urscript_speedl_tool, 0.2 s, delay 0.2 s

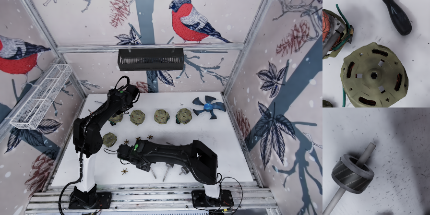R -73 780 294, 11 94 34, 33 -35 88, 64. L -277 714 583, -51 76 39, 70 11 71, 91. Camera 880, -1 77 64, 100 1 0

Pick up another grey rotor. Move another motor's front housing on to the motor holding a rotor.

speedl(in_tool([-0.001, -0.010, 0.019, 0.21, 0.10, 0.66]), a=5) # right
rq_move(78) # right
speedl(in_tool([0.002, 0.001, -0.001, 0.01, 0.01, -0.01]), a=5) # left
rq_move(0) # left
